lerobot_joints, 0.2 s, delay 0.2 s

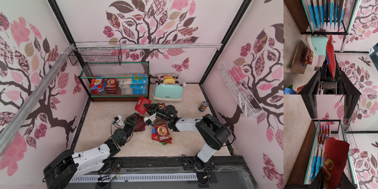R joints 38 99 40 58 -23 -90, 329 33 202, 50 87 0, 0 0 100, 28. L joints -50 57 11 46 -24 -91, 253 104 201, 89 -45 0, 1 1 100, 39. Camera -123 61 883, 64 0 -77, -2 -100 -1
{"right_j1.pos": 38.2, "right_j2.pos": 98.9, "right_j3.pos": 40.3, "right_j4.pos": 58.1, "right_j5.pos": -22.5, "right_j6.pos": -90.1, "right_grip.pos": 31, "left_j1.pos": -50.5, "left_j2.pos": 57.1, "left_j3.pos": 10.8, "left_j4.pos": 45.7, "left_j5.pos": -24.3, "left_j6.pos": -91.2, "left_grip.pos": 42}

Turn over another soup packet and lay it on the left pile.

{"right_j1.pos": 38.2, "right_j2.pos": 98.9, "right_j3.pos": 40.3, "right_j4.pos": 58.1, "right_j5.pos": -22.5, "right_j6.pos": -90.4, "right_grip.pos": 27, "left_j1.pos": -46.6, "left_j2.pos": 66.4, "left_j3.pos": 15.5, "left_j4.pos": 49.8, "left_j5.pos": -18.6, "left_j6.pos": -94.5, "left_grip.pos": 64}
